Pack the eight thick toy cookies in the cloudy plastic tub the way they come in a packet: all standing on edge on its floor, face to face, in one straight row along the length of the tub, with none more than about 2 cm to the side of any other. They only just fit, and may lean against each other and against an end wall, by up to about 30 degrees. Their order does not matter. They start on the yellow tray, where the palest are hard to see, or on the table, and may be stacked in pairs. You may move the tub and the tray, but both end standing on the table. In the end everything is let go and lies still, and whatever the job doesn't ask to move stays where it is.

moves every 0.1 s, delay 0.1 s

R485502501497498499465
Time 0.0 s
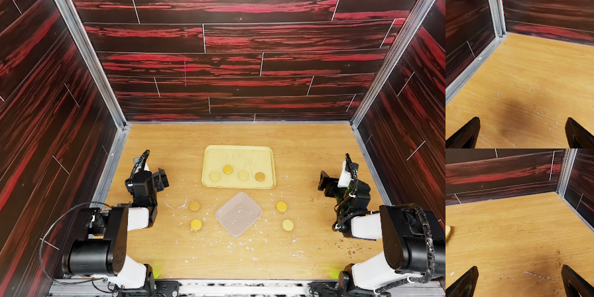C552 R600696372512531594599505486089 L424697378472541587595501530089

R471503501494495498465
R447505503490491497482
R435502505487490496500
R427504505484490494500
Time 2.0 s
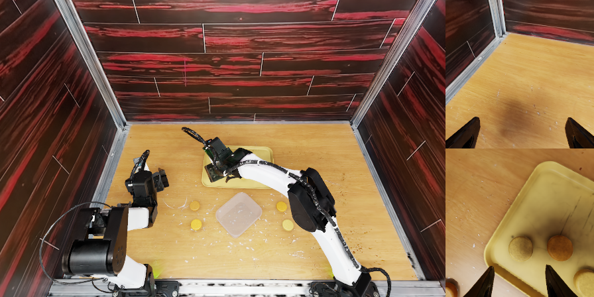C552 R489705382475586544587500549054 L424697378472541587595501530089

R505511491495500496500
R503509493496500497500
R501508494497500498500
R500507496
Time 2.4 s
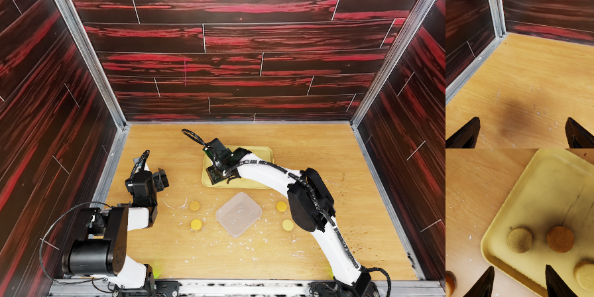C552 R490706380478589541587499549054 L424697378472541587595501530089

R499505498
R499503499
hold
R499498501
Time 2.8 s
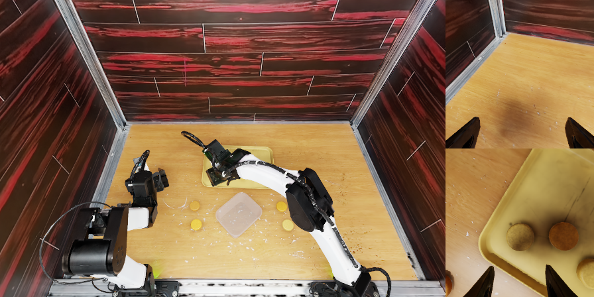C552 R491708379479590539587499549054 L424697378472541587595501530089

R499498501
R499498501
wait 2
R495507508
R492515516
R490524519
R494531517
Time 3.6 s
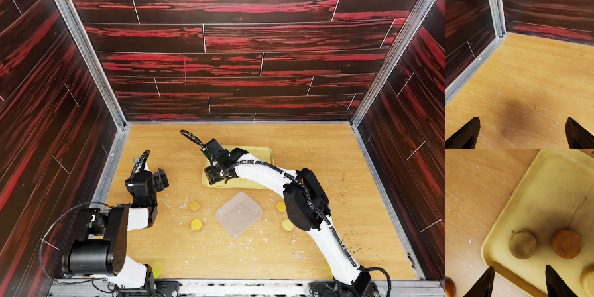C552 R488710382478589540587500549054 L424697378472541587595501530089

R498526512
R499518511
R499507511
R499502511
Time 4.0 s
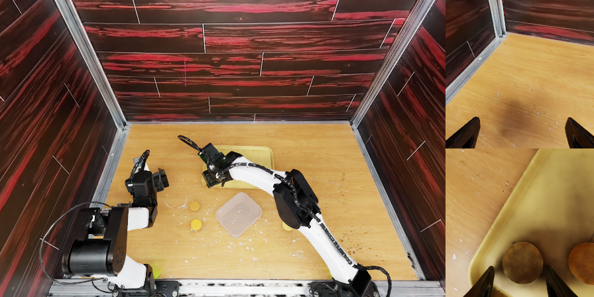C552 R486719383480590538587499549054 L424697378472541587595501530089

R500501510
R502502508
R503503508
R503503507
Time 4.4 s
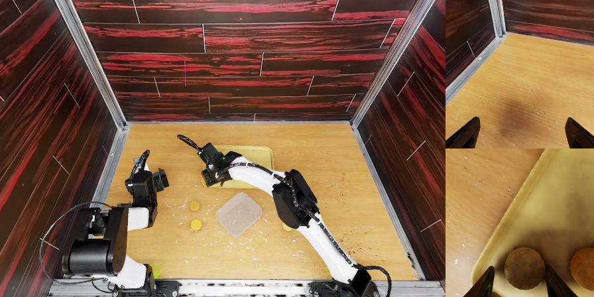C552 R485718384479590538587500549054 L424697378472541587595501530089

R503502507
R504502507
R503502506
R502502504
R500501501
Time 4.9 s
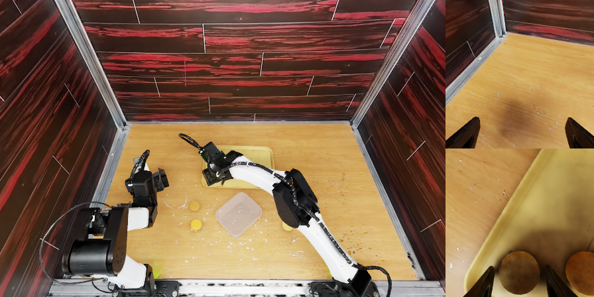C552 R486719386479590539587499549054 L424697378472541587595501530089

hold
hold
hold
R500500499500500500479
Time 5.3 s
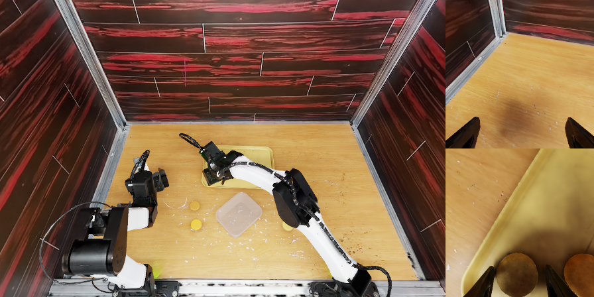C552 R486719386479589539587499549054 L424697378472541587595501530089

R500500499499500500479
R500500500499500500488
R500500499500500500493
R500500499500500500493
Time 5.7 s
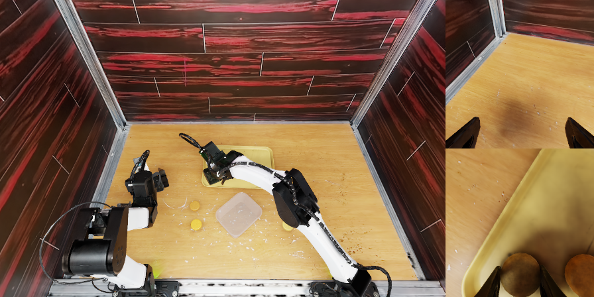C552 R486719386478589539587500549040 L424697378472541587595501530089

R501501499500500499493
R502487499498500502490 L514498496500506500475
R503473498497500505490 L527497491501512500475
R514458485492500513504 L551493483501522500486
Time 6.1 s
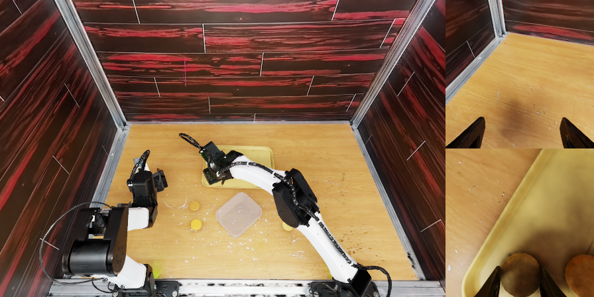C552 R486719386478589539587500549040 L426698378474542587596501528072

R527444473488500520500 L568488478502529500500
R541436459485501528490 L579484476503535500500
R540430458486502536490 L582486475502537500500
R538436455486502541504 L583491472501537500500
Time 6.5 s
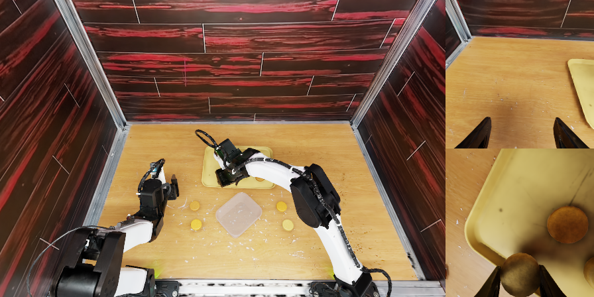C552 R498711376467591525587519546040 L446694371500539592600500500065

R535444452486501542500 L584493471500538501500
R533451449485500541490 L583494469500538501500
R532451449485498540490 L582492469501538501500
R524453457488497536504 L582489469502538500500
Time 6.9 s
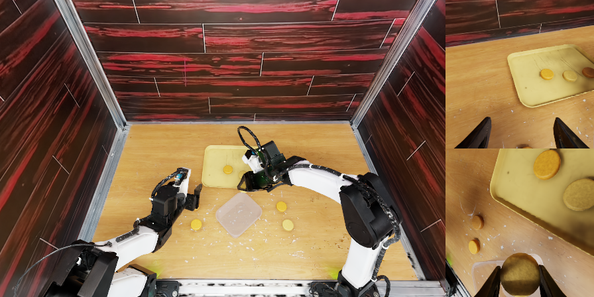C552 R516700360439578514577554534040 L472692361536539585592500461065

R518456464491497531500 L584483471503538499500
R505467476495496522490 L583480474504537499500
R498476484498496514490 L582481474504536499500
R495483491500497509504 L568484477504531499500
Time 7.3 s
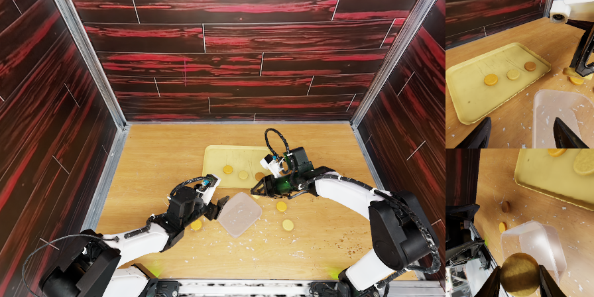C552 R523691351421561508561575527040 L498689351565539565570500429065

R496487493500498506500 L556486480503526499500
R498489494500498505490 L533489488503517499500
R498489494501498504490 L519491493502510499500
R499490495501499503504 L509493497502505499500
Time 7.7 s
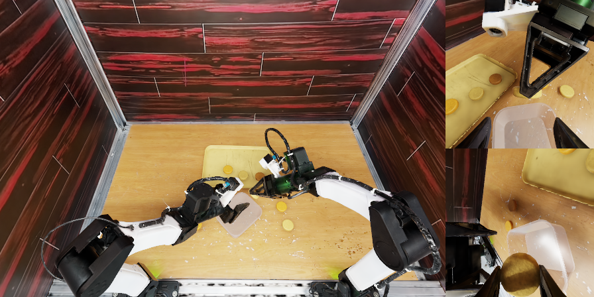C552 R522689350419558506557577528040 L513687345579538548552501415065

R500492497 L506494499502504499500
R500496499501500501490 L506493499502503499500
L506493500502503499500
R500503500499500500504 L505493500
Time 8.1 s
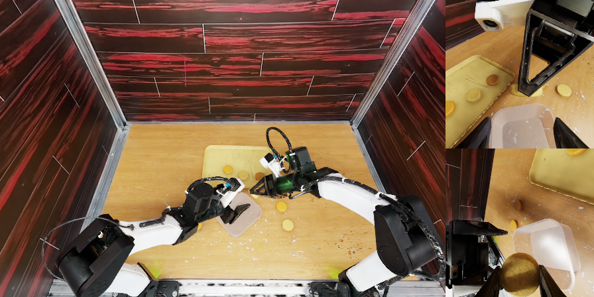C552 R522687349417555506555578529040 L514687345580537547550501413065

R500502500 L503495500
R500502501500500500490 L502498499
R500502501 L501500500
R500502501500500500504
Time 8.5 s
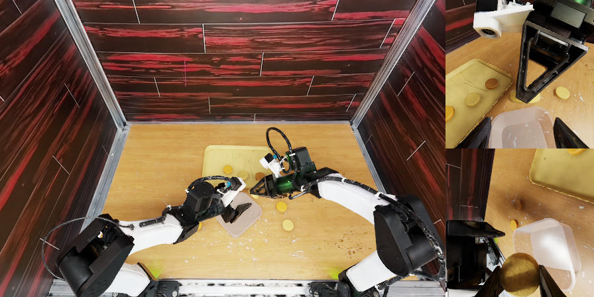C552 R521687349417555506554579529040 L515685345581536546549502413065

R501502500
R501502500499500499490
R501502500
R501502500499500499504
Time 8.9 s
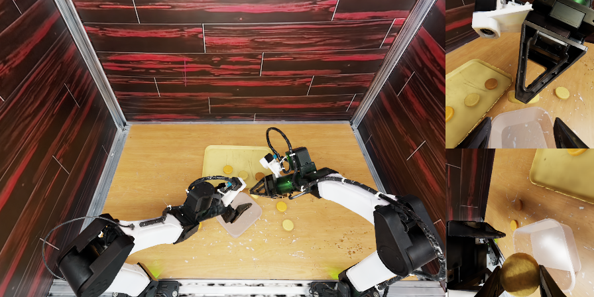C552 R521687349417555506554579530040 L515685345581536546548502413065

hold
R501502500499500499490 L507502504
R500502500 L515504508
R500501501500500500504 L522505512
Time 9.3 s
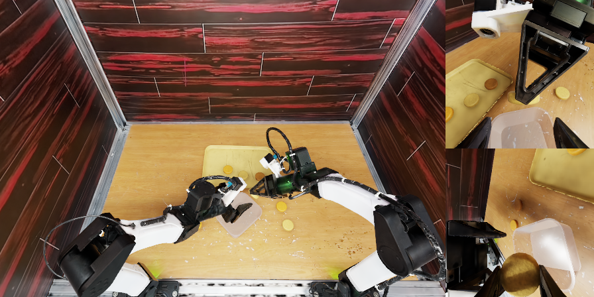C552 R522687349417555506554579529040 L516686345581537545548502412065

L523502514
R500499501501500500490 L515498512501498497500
L507495508502497497500
R500499501501500500504 L501494505501497497500
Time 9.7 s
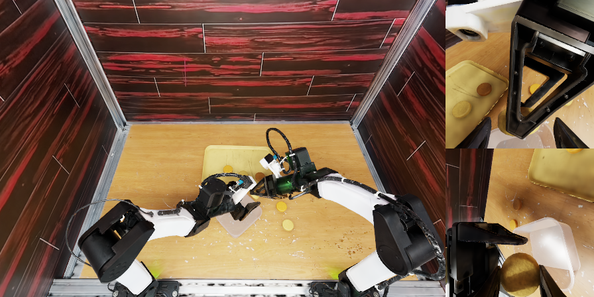C552 R522687349417556505555579529040 L523689348581539543546502411065

L500494504501497497500
R500499501501500500490 L499495503500497498500
L499496503500498498500
R500499501500500500504 L499497502
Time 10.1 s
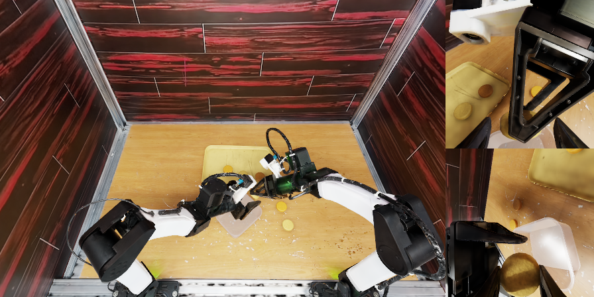C552 R522687349417556505555579529040 L523688348581538545547502412065

L500497501
R500499501500500500490 L500498501
hold
R499499500500500500504
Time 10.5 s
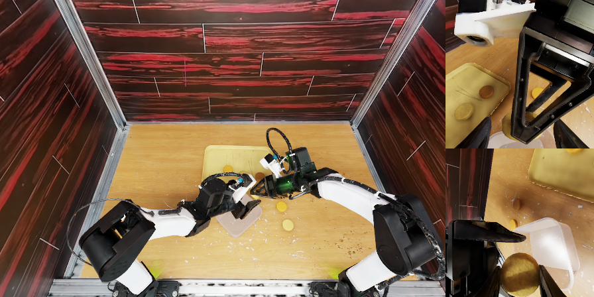C552 R522687349417556506555579529040 L523688349581537545548501412065

hold
R500500500500500500490
hold
R499500500500500500504 L499500500500500500470
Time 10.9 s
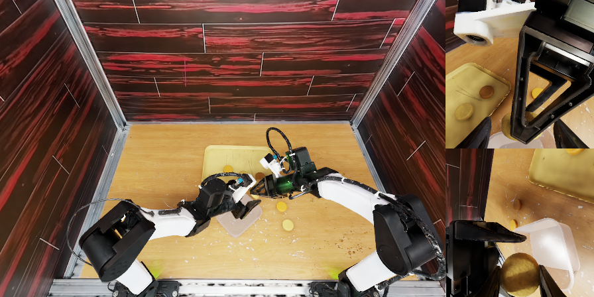C552 R522687349417556506555579529040 L523688349581536545548501412065

L499500500501500500470
R500500500500500500490 L499500500500500500484
L499500500501500500494
R500500500500500500504 L499500500501500500494
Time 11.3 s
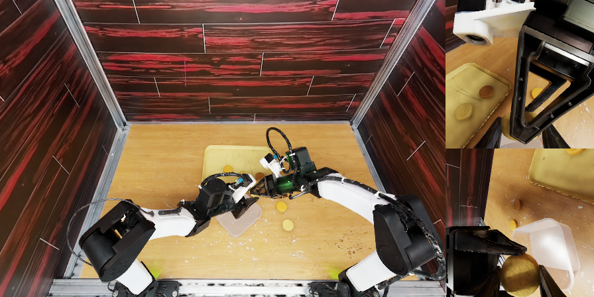C552 R522687349417556506555579529040 L523688349581536545548501412041

L500499500501500500494
R500500500500500500490 L499500500500500500504
hold
R500500500500500500518
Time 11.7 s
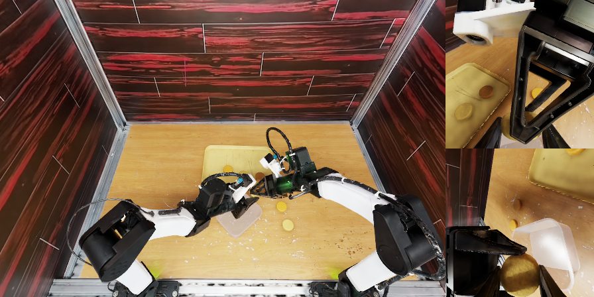C552 R522687349417556506555579529040 L523688349581536545548501412041

R500500500500500500518
R500500500500500500513
hold
hold
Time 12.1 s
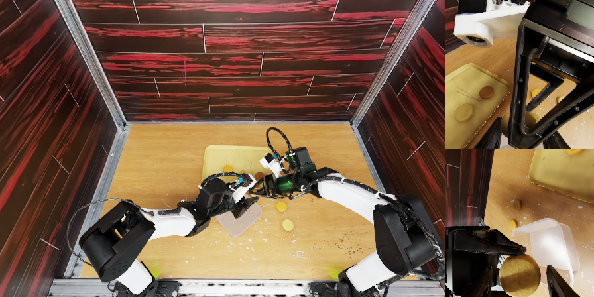C552 R522687349417556506555579529057 L523687349581536545548501412041

hold
R504497500
R509494499
R517490500 L495504496498499503500
R523486499501500500500 L490508494495498507500
R529484502503499498500 L487508494489496515500
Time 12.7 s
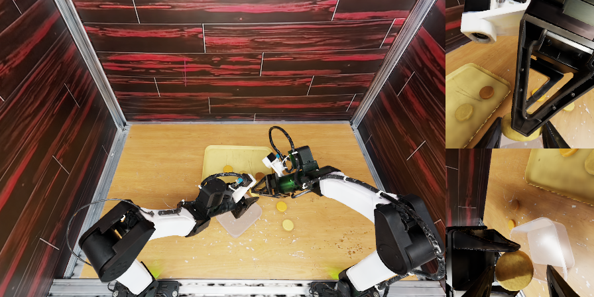C552 R525687350418557506556578527057 L523687349581537546548501413041

R533483504505498496500 L486508495484494522500
R536487509506497493500 L490509497480493528500
R538493510506496491500 L491513497477492531500
R538499510506496489500 L488524494474491534500
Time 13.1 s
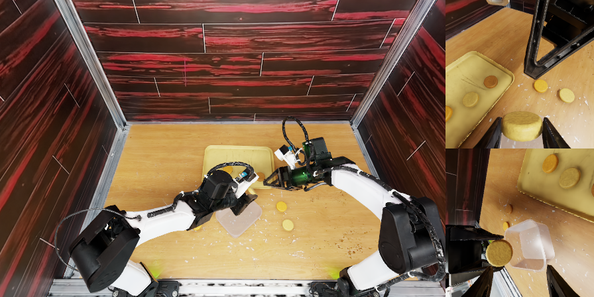C552 R536682355420559511560574531057 L522684349572553545552501415041

R538507510504496487500 L484537492471490537500
R535511507502497487500 L482545490470490539500
R532510506502497488500 L481544489470490539500
R526508503502498490500 L481536488474491534500
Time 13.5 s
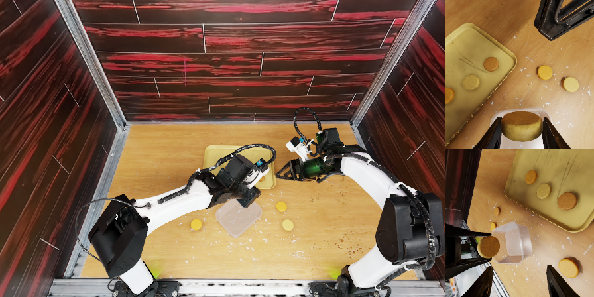C552 R547681361426566514566566536057 L524687351551579536558499419041

R521507502501498491500 L480529488478492530500
R514507499500498494500 L479523486484495522500
R508506498499498495500 L481517486489496516500
R505506496498499497500 L484513487492498511500
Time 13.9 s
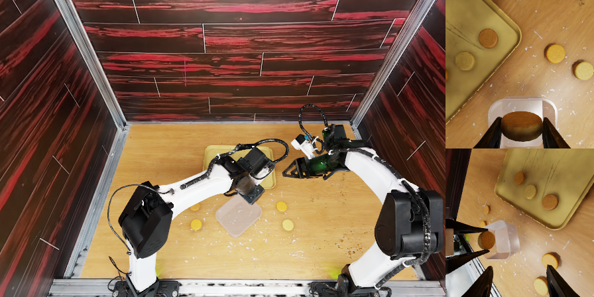C552 R552681363430570515569561539057 L522692351530592524563500422041

R503505496498500498500 L489510492495498508500
R503504496 L493508495496499506500
R503504497 L495507496497499505500
R503504497 L497506497497499504500
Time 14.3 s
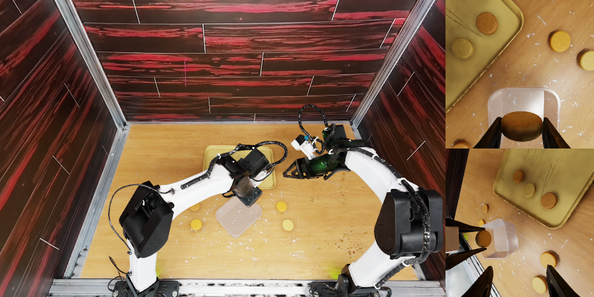C552 R553682363431571515570560539057 L520693349525595521564501423041

R502503497 L497505497498499503500
R501503498 L498503498
R500502498 L499501499
R500502498
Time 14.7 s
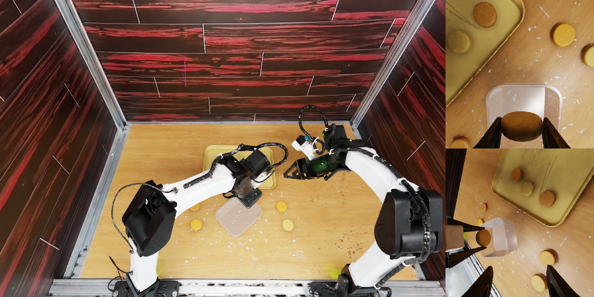C552 R553682362432572514570560539057 L519695348521596519564501423041

R500502498
R500502498
hold
hold
hold
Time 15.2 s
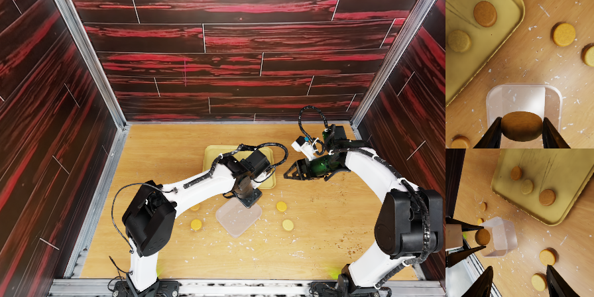C552 R553683362432572514571560538057 L519695348521596519564501423041

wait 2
L501512500
L502523499
L502537498
L502545497
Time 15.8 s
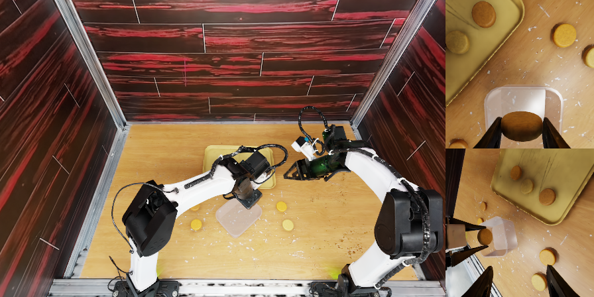C552 R553683362432572514571560538057 L519698348522596520564501423041

L503542500
L505534503
L506524505
L506520506502500498500
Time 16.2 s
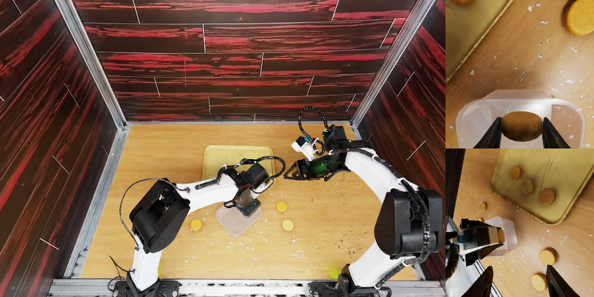C552 R553683362432572514571560538057 L519710347520596518564501423041

L504517504
L502516502
L499512500
L498508499
